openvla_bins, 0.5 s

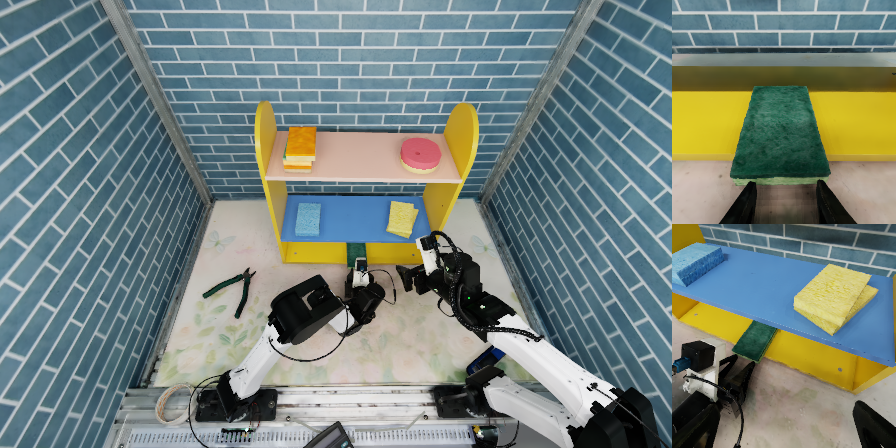R 217 108 811, -37 -32 87, 91 -32 26, 93. L 78 161 992, 1 -58 82, 100 0 -1, 43. Camera 894, 0 -63 -77

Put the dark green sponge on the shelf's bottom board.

128 128 128 128 128 128 254 126 110 143 128 127 125 113
